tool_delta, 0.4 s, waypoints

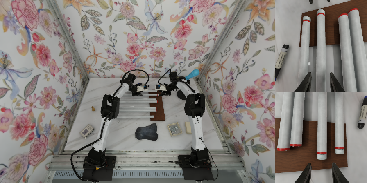R 206 831 665, -53 83 17, 0 -20 98, 35. L 34 830 664, 62 76 20, -2 27 -96, 33. Camera 887, 0 77 63, 100 0 0

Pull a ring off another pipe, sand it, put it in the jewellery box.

R491500514500500500501 L488503513500499499499
